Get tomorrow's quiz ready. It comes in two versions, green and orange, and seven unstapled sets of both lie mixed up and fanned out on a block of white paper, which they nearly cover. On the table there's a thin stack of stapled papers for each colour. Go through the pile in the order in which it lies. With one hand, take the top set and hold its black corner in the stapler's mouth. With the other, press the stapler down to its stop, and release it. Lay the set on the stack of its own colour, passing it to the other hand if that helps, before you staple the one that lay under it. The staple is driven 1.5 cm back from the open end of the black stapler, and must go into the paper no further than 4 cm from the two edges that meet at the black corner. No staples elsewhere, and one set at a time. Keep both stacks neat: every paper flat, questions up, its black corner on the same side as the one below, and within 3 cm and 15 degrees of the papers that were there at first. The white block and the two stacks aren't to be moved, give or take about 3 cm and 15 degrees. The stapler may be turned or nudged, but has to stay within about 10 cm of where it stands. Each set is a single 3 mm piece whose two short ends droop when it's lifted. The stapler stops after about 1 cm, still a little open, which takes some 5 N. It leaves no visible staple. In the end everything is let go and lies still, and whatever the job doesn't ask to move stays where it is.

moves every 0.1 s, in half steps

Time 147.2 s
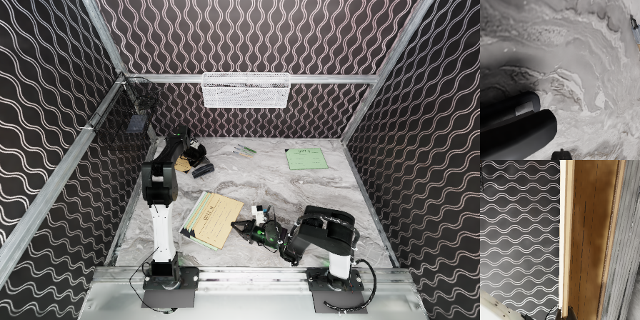C551 R495698329411515543514599494003 L464701410553582523574443536000

R521430557498512496500 L497510494
R530448598499520499500 L497506497
R539478638501528501500 L497506497
R541490648504530504497 L497506497
R538494648506528505497 L497506497
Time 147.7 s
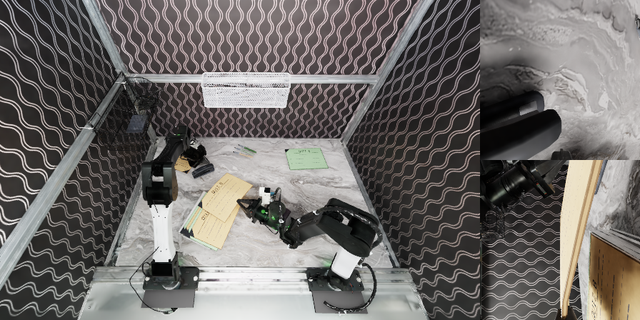C551 R502688353421514560511599492003 L464702410552583522574444537000

R537494647507526507497 L500504497
R538500648507526504497 L500504497
R538512648506526500497 L500504497
R538522648507526495497 L500504497
R540528647507526493497 L500504497
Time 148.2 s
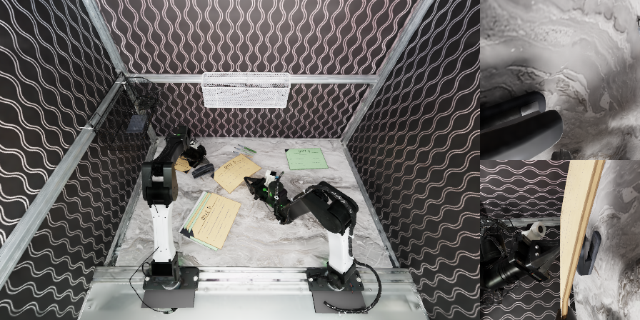C551 R510693384436513576509599491003 L463702410551583522575444537000

R535532643505526491497 L500504497
R531534636504524490497 L500504497
R504538606499516489497 L500504497
R481542577495508487497 L500504497
R472538545494502489497 L500504497
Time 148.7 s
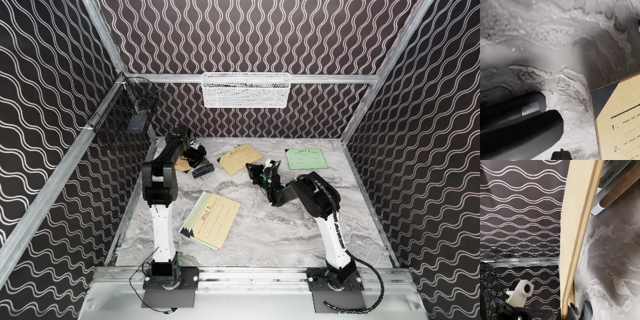C551 R512701408446514583511599490003 L463702410551583522575444537000

R470532524494498489498
R481522509495498490498
R490510505498498493498
R499502504
R500498506
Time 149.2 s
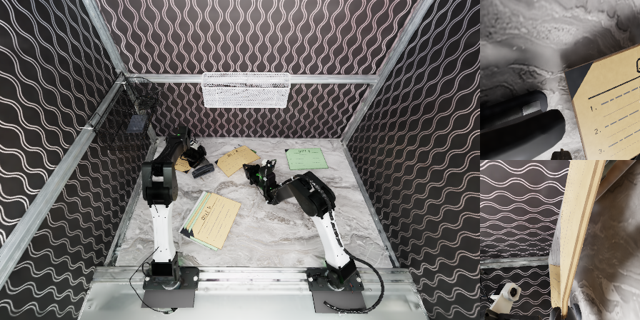C551 R509704409446518582514598487003 L463703410551583522575445537000

R500498506
R500496506
R500496506
R502498504
hold
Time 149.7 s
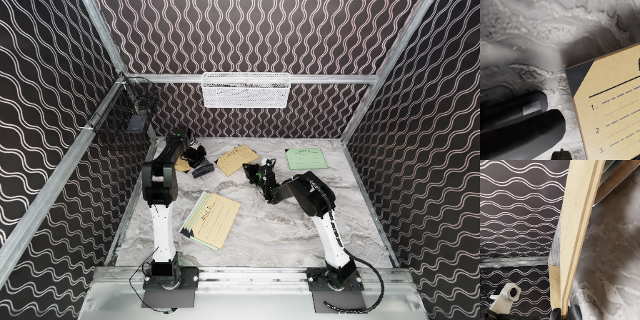C551 R508704410446518582515598488003 L463703410551583522575445537000

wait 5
R490500493
R481500488499498501498
R474500481500494500498
R463500475501492499498
R459500471503490497498
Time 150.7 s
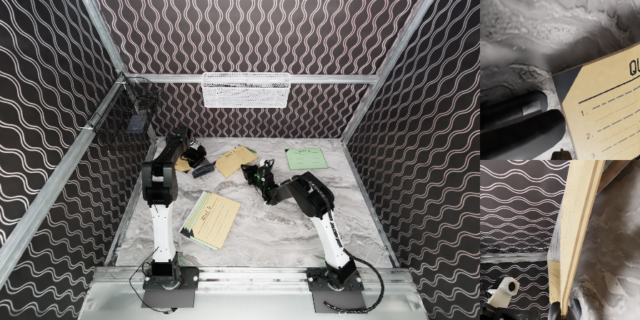C551 R505704408444519581516598489003 L463703410551583522575445537000

R457498469503490497498
R463498472503490497498
R468498476503492497498
R479498484
R487498491
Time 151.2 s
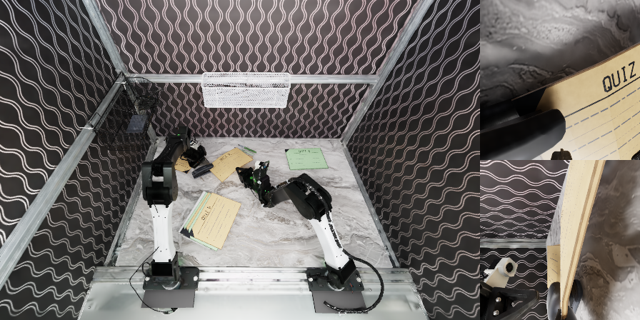C551 R500704404441518578518598491003 L463703410551583522575445537000

R491498495
R494498495
R494498495
R494500495
R496500496
R497500497
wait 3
L501510499497500500500
L501522499496500499500
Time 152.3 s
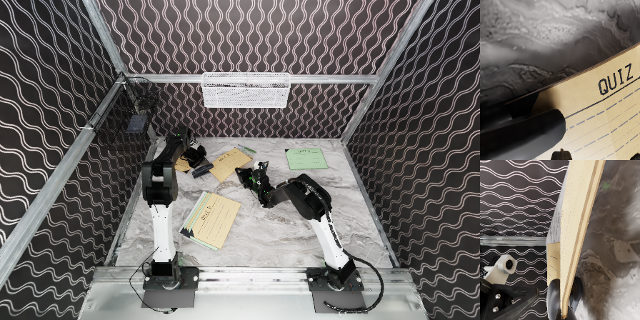C551 R499704403440518578519598491003 L463703410551583522575445537000

L501536496492500500500
L501546493490500499500
L500546492489500501500
L500540492490500499500
L498536490492500500500
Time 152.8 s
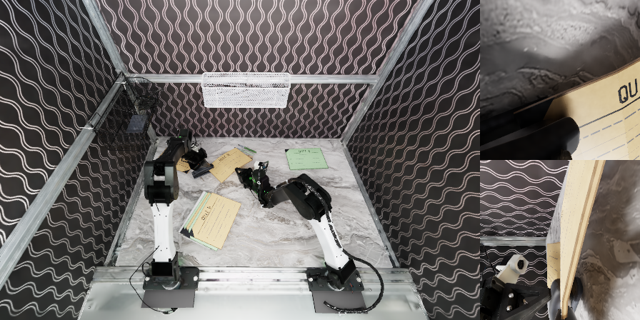C551 R499704403440519578519598491003 L464708409552583519574445539000

L498534490492500500500
L498530490490500502500
L497530489490500502500
L497530489490498502500
L497528489490498502500
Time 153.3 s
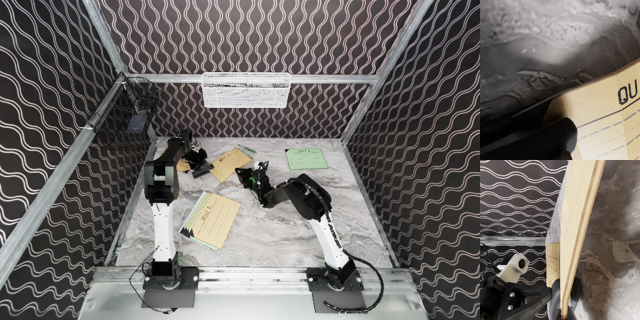C551 R499704403440519578519598491003 L464708409553583518574445539000

L497526489492498503500
R500496500 L494524489492500503500
R500494500 L494520489492500503500
R500492500 L497516489492500503500
R500492500 L495516490493498505500
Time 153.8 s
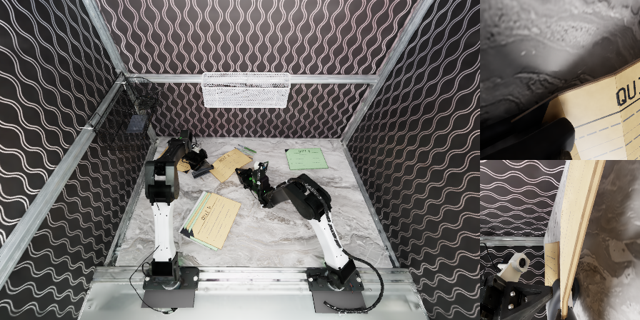C551 R499705403440519578519598490003 L465709409554582518573444539000

R499492501 L495516490493498505500
R499492501 L494516492493498505500
R499492501 L494516492493498505500
R500492500 L494516492493498505500
R499492501 L494516492494500503500
R500492500 L494514492494498503500
R500492500 L494514492494500503500
R500494500 L495516490493500505500
R500494500 L495516490493500505500
R500494500 L496484496499500504500
R500494500 L496452502504498504500
R500494500 L496420504507498504500
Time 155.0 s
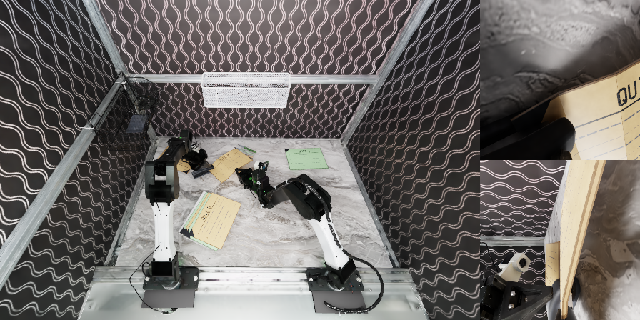C551 R499705403440519578519598491003 L464709409553583517573445539000

R500496500 L496392507510500504500
R509498505497502500498 L505358521521496498514
R519502512496504499498 L516334533529494492506
R544500529496510499498 L541322565548490474506
R563494541496514499498 L561304593566486460500
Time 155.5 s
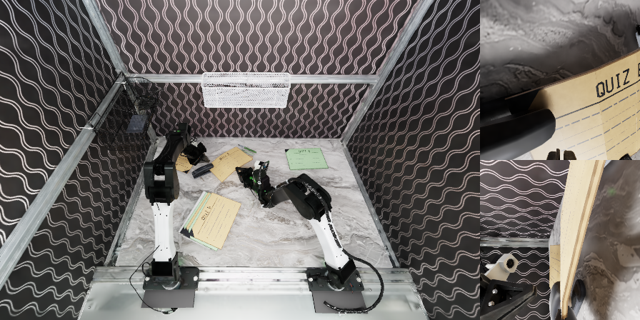C551 R501703405441517579518598492003 L464699413552582522571444543006

R582470526496498502498 L585310594577488445510
R586448500497480506498 L599320584579492437508
R580420451501452511498 L602332557575500433511
R565402416504432517498 L600332542573508431507
R561402391504420520498 L591324513572516433510
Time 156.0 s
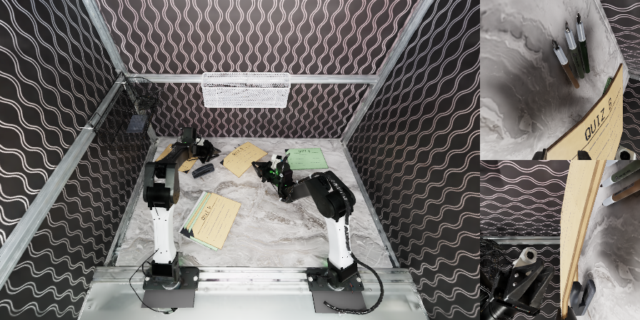C551 R521691403431512571512599495003 L479695419570558542546419536022

R562408381504414520498 L587314490572520433507
R559428394501424517498 L582310461568526437510
R555444407497434516498 L578312441567532442507
R536466427494450513498 L568332432559534450508
R523480442492464509498 L556358427549534458505
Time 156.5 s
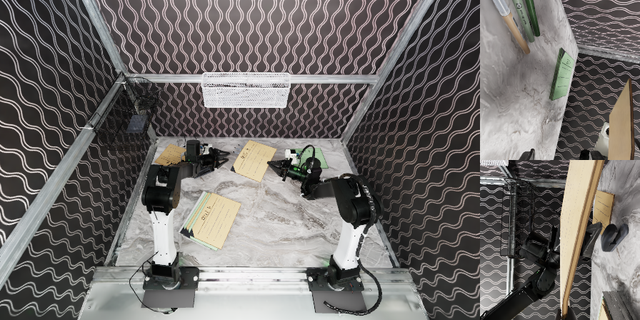C551 R535677391410500544502600502003 L490691410586529542520405524037

R505494459490474505498 L542378439541528467500
R501498472490484502498 L532390450536524476500
R499502483492490500498 L524384471537520483500
R501504487492494500498 L518384484539516487500
R502506491493496499498 L515386489539514490500
